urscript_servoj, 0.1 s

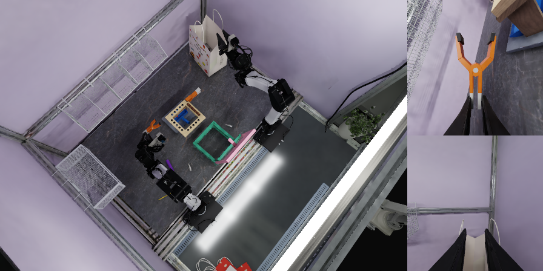R joints -8 92 57 59 4 -3, 479 -391 383, 89 -22 39, -25 -97 2, 30. L joints 0 109 49 41 34 75, 479 208 111, 78 -56 -29, -47 -22 -86, 17. Camera -11 290 1498, 18 -20 -96, -74 -67 0
servoj([-0.1425, 1.6059, 0.9875, 1.0229, 0.0785, -0.0547]) # right
rq_move(171) # right
servoj([0.0034, 1.9067, 0.8483, 0.7119, 0.5849, 1.3123]) # left
rq_move(208) # left

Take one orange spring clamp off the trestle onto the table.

rq_move(170) # right
servoj([0.0211, 1.7995, 0.9190, 0.1892, 0.4744, 1.0971]) # left
rq_move(255) # left
